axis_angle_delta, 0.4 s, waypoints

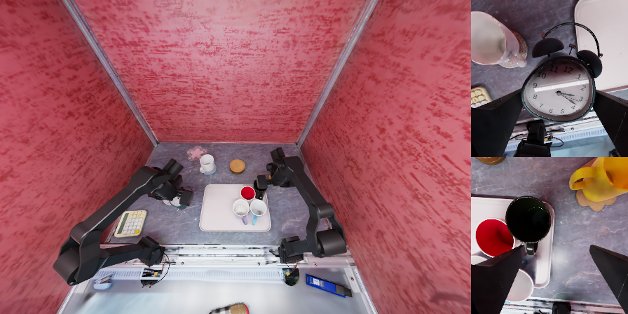R 284 -261 148, 14 3 -99, 7 -100 -2, 86. L 203 209 165, 9 -3 -100, -21 -98 1, 75. Camera -52 -60 795, 64 -1 -77, 0 -100 1

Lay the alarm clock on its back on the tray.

right position: -11.4 5.2 -0.2; rotation: 0.00 -0.01 1.00 21.9; gripper: 8.6
left position: -2.2 -10.5 -1.4; rotation: 0.07 0.03 -1.00 43.5; gripper: 3.5
